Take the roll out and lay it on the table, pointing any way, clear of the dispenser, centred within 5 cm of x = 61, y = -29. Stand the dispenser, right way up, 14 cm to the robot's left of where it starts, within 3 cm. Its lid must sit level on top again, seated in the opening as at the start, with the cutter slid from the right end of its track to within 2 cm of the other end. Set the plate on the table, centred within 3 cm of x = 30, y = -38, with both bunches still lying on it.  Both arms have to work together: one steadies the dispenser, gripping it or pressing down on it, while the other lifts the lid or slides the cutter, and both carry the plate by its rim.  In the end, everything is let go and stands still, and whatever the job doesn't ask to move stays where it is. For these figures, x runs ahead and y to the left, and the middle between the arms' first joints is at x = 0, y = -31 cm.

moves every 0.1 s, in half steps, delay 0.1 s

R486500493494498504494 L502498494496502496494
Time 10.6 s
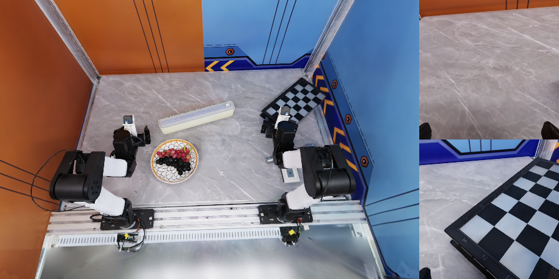C562 R569702385514539591599498485095 L411706380489538592599511507095

R469498486488494507494 L505498490492504492494
R432494466475488517481 L513492475483508483482
R397488451463482526484 L518486463475512473485
R374490437452480535476 L522486453466514464475
R370504425440480537483 L529494446456518458483
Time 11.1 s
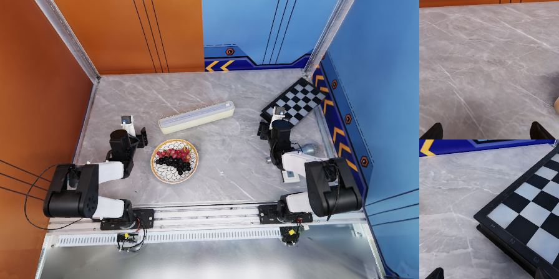C562 R555697380501549587600507495066 L413703376497545589600503502067

R369526411430480536478 L535508438450520455478
R373534403424480534486 L538518430443522453486
R372532399426482534484 L542522424443524451483
R373526401428482536490 L544518424445524451490
R371530403428482536490 L546512423447524451489
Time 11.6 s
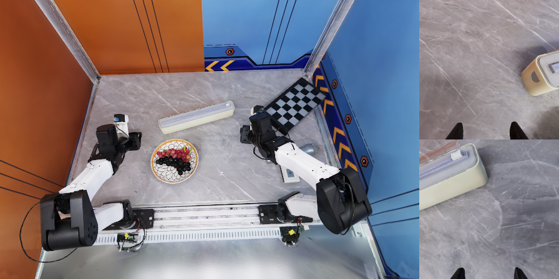C562 R527697366473575561595530506036 L417703366520566573597477494037

R369528405428480536494 L548506423449524451494
R365522407432480536494 L548504423451524451494
R361514407434478538500 L548508423451526453500
R369508415440480537500 L544508428455524454500
R380504424444482535500 L541502434462522458500
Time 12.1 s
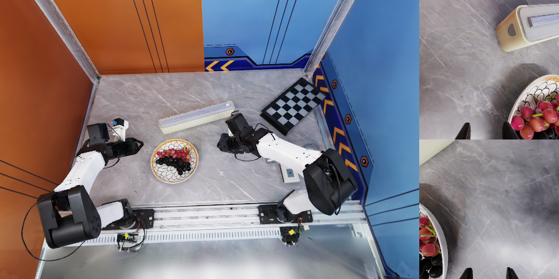C562 R501703351449584521586551503028 L423705354545575548587450495029

R409498443457488528500 L535494448472518467500
R430492460469490522500 L530490462481514475500
R457486476483494515500 L523488477489510483500
R472484492491498511500 L513488487495506486500
R480484497496498508500 L508486494497504490500
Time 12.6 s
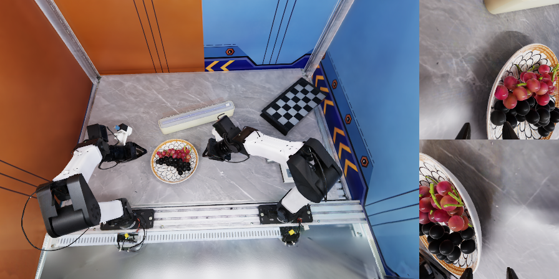C562 R491705343440580503580560496028 L426706347557574535580440497029

R484486499498498506500 L506486496500504492500
R486488499 L506488498500504492500
R486488499 L506488498500502494500
R488490501 L506490498
R492494500 L504492498
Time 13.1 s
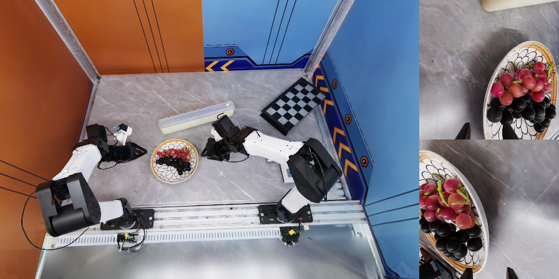C562 R489703343438578502578562496028 L427705347559573535578438496029

L502494500
L500496500
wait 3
R498506496500502498500 L504508500500504500500
R496510494 L508514500
R485522487500508498500 L518532497500512500500
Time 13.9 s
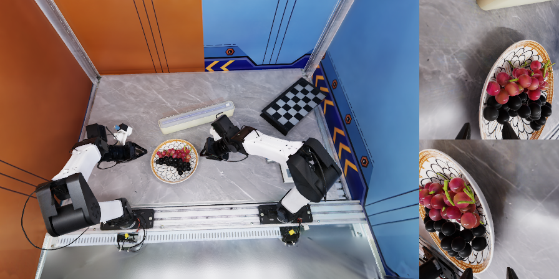C562 R487703342437578501578563496028 L427705347560572534578437495029

R481534485500514498500 L528552495500516500500
R481544485500518498500 L536562490498516500500
R483550489500518496500 L537560488498512500500
R484544503502516498500 L530546496502506500500
R485540511504514498500 L526540499
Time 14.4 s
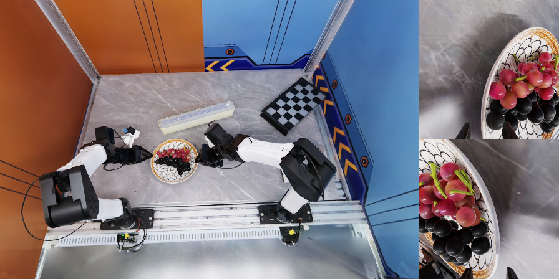C562 R482709338437578502578563492028 L433712346563572529577437489029

R489534515504510498500 L518534499
R493532512504508498500 L514528499
R499524510504506498500 L508522500
R500516508506506498500 L506518496
R504512506506506498500 L506518492494498500500
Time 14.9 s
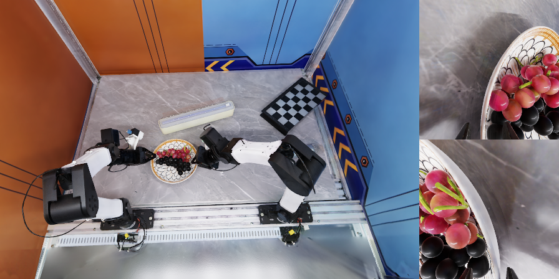C562 R479713339437577504577563490028 L434715347563571531577437487029

R506512506504504496500 L507518490494500500500
R510514505502504496500 L507518490492500500500
R512514503502504494500 L503516490494500500500
R512512503502504494471 L500510496496498502471
R512512505502504496471 L498506498498498502471
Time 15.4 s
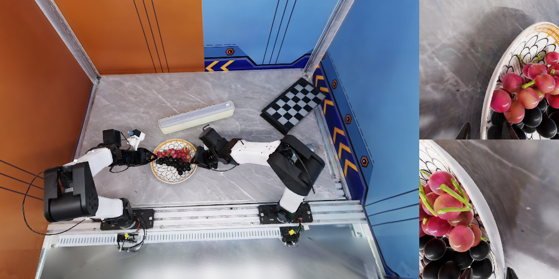C562 R479714339438578505578562490009 L435717346563572529577437489010

R508506504502504498490 L500502500500500502490
R500500504 L504498498
R500500504 L504498498
R502500504 L504498498
R500500504 L504498498
L504498498
R500500504 L504498498
R500500504 L504498498
R500500504 L504498498
R502500504 L504498498
R500500504 L504498498
L504498498
R502494504 L506490498
R502486504 L506484500
R506468504 L508466500
R508452506 L510448501
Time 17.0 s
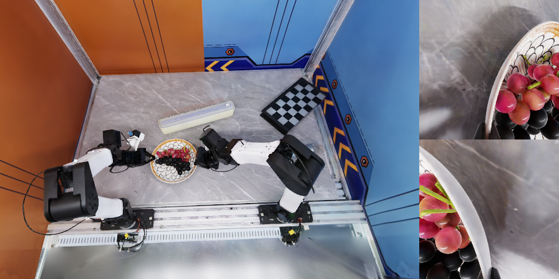C562 R480714339439579505578561489004 L435717346562573529578438491005

R514434507 L514430507
R515422511506500502496 L517418515504502496496
R527426519508500502496 L529422520506500496496
R537432522506498502496 L539428524506500496496
R554444527506498502496 L556442529504498496496
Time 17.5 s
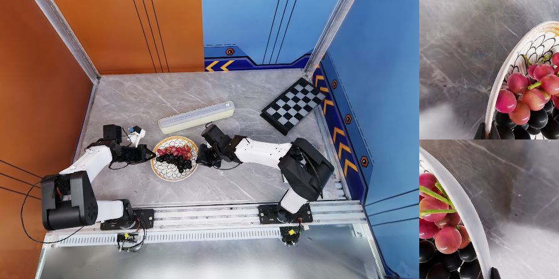C562 R483706339439579504578561487004 L438709346561574527578439491005

R564454533506496502496 L566450535504498494496
R578464540508496502496 L580462544508498496496
R589472545510498503496 L591470549508498494496
R597480547510498503496 L599478553508500494496
R599482549510498503496 L599480555508500494496
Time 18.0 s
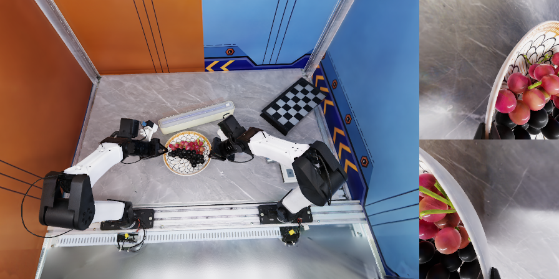C562 R499704344440580502579560486004 L454707351561575526579439492005

R597480551512498503496 L599478557510498495496
R597480551514498505496 L599478557512498495496
R591482547514498505496 L593482555512500495496
R584484544512498505496 L587486551510500495496
R572490540512498505496 L573492546510500495496
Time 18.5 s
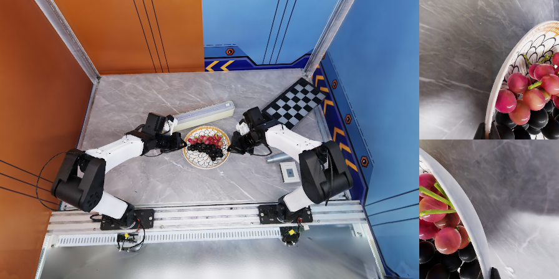C562 R518706352440580503579560486004 L473709359561575526578439491005

R560494537510496505496 L562496539508498496496
R544502532510496505496 L546504534508498496496
R534504528510496505496 L536506532508498498496
R523506527510496507496 L524510531508498498496
R515512523510496507496 L517512527508498498496
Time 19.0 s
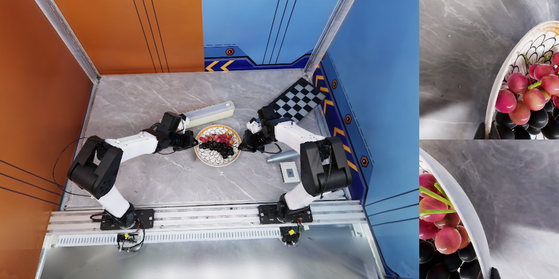C562 R527710355441580503579559485004 L483714362562574526578438492005

R509514522510496507496 L511514525508498498496
R507512520512498507496 L507512524510498497496
R505504518512496507496 L505506522510498497496
R503500516510496507496 L505502520508498498496
R501498512506498508496 L503502514
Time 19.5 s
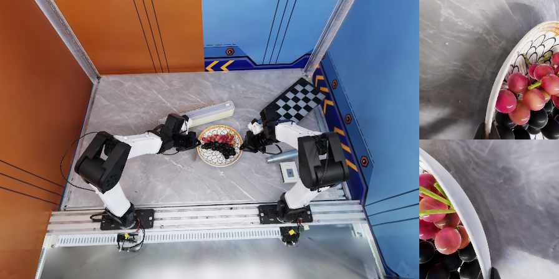C562 R529714357440580505579560487004 L484717364562573528578438490005

R500496508504498506496 L503502512
R500496506504498506496 L501502510
R500496506504498506496 L501502510
R500496506504498506496 L501502510
R500496504504498506496 L501502510
R500496504504498504496 L501502510
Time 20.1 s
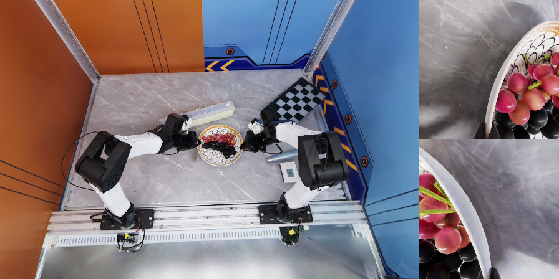C562 R529714357439579505578561488004 L484717364562573528578438490005

R498496502 L500502506
R498496502 L500502506
R496496502 L500502506
R496496502 L500502506
R496496500 L500502504
R496496500
R496496500
R496496500
R496496500
R498496500
R496496500
R496496500
R498496500
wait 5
R498496502500500502518 L500494504502500500518
R498494500500500502518 L500488504502500500518
R500494500498500500514 L498478502502500500514
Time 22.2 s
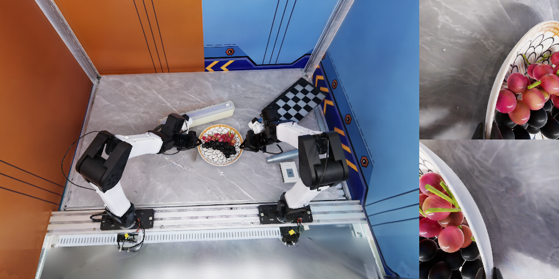C562 R528713359436577507576564493020 L485718364563573528577437490021

R510498491492504496500 L496468502
R519484489492506494500 L480456497
R527470489490506495500 L468442494506500500500
R532454496495506490500 L434428494522508499506
R530446506501504488500 L403430491534518500506
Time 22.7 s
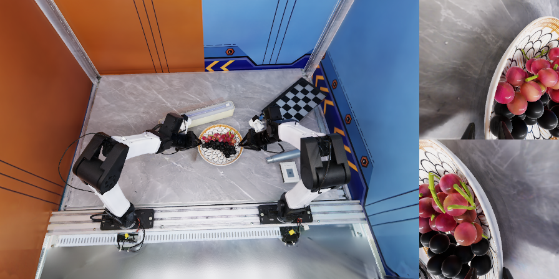C562 R530707360436576511576565497021 L479712363564571530576436488025

R517442527517502477500 L375444489548528501510
R512450541526502467500 L367448489560538501508
R505464560538502458500 L367450487568546500512
R498472574547504451500 L375444487576554500509
R495486588555506449500 L391452492578558502514
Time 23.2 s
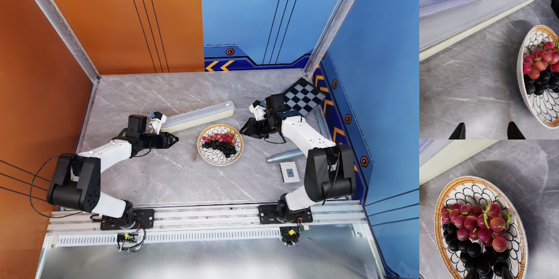C562 R527695370445578529583552518021 L449705364570559542572445457044

R493490602561508449500 L407462491578560502510
R492494613567510448505 L430484502576560500515
R488498621569512450505 L443498517574558498511
R492506615564514455505 L460514536576554498518
R496504606560514459500 L469520548576550498512
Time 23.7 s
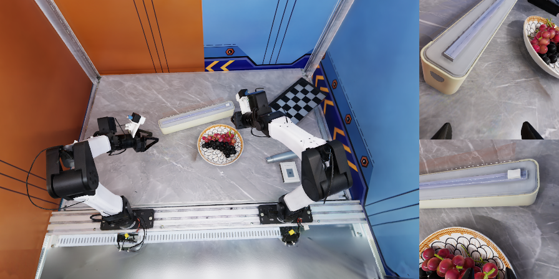C562 R519693385458573555590522538027 L434708368581544540556466425066

R507502586546516467500 L479522549572544498515
R512502565535518474500 L481520549566538496509
R518506543519518481500 L488506533552528497508
R519510527509518487500 L491496521540522496500
R521514517503518490500 L496484504524514497500
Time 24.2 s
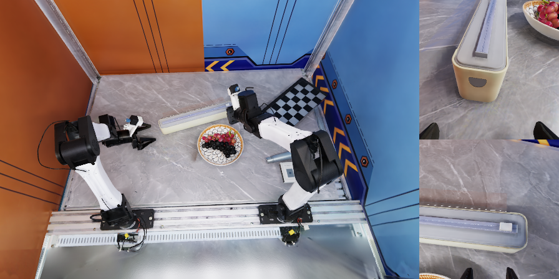C562 R517692394466563570591503542028 L430717378589531534537496407083

R519518513500518492500 L498480498512508495500
R519520511498516492500 L500482494504502494500
R519522509498516492500 L498482494500500494500
R516520507496514494500 L498484496
R514510507498512496500 L498484494
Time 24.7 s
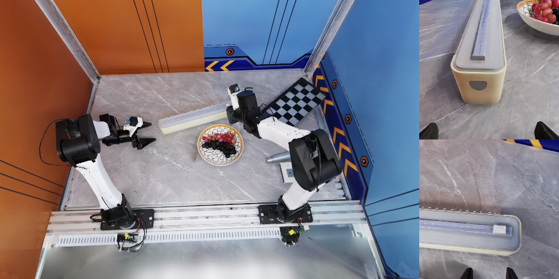C562 R518694396470564571592499539028 L430716379590529533534501406083

R510504505500510500500 L498486496
R506500504500506500500 L500488498
L500488500
L500490502
L498492502
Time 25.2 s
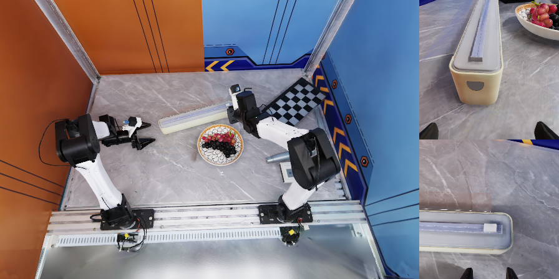C562 R520694396474564573594499535028 L430715378591527532534498406083

L498492504
L498492504
L498492504
L498494504
hold
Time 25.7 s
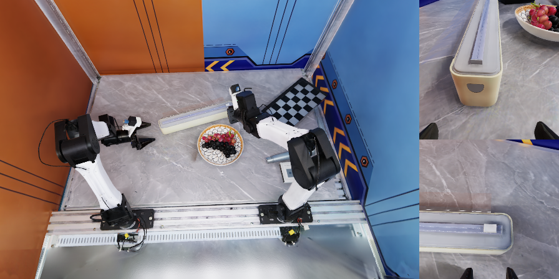C562 R520694396474564573594499535028 L430714378591527533534499406083

hold
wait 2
L502506506500502500500
L505508510500504500500
L513514521500508500500
L527526525496510498500
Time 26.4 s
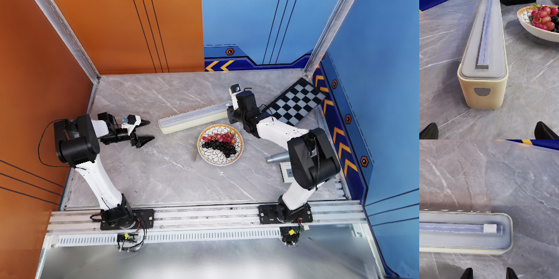C562 R520694396474564573594499535028 L429712381590527533534504406083

L545536518492508496495
L565538509488506495495
L569534508488502497494
L567530512490500497500
L557524517494498498500
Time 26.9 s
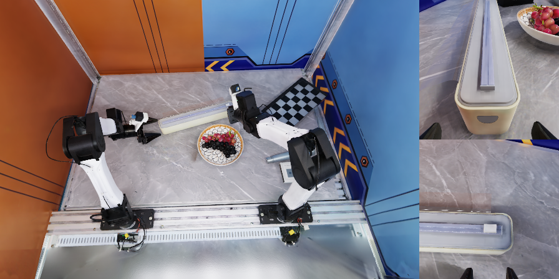C562 R520694396474564573594499535028 L440715384593526528529501404077

L547520522
L533522516494496502500
L523524513494494504500
L514528505492494504500
L510530499492496504500
